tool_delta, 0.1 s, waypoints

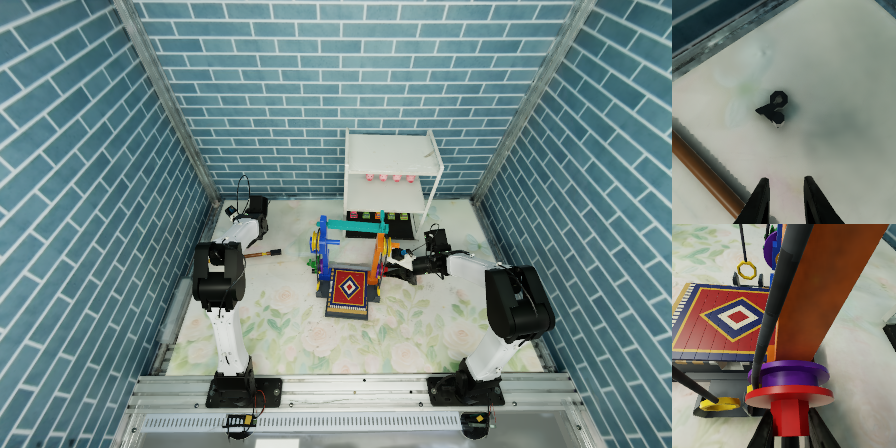R 173 808 461, -85 51 14, 10 -11 99, 24. L -327 826 614, -47 79 40, 61 -4 79, 26. Camera 892, 0 78 63, 100 0 0

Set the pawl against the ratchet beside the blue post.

R500500500500500500476 L515496516502513503501
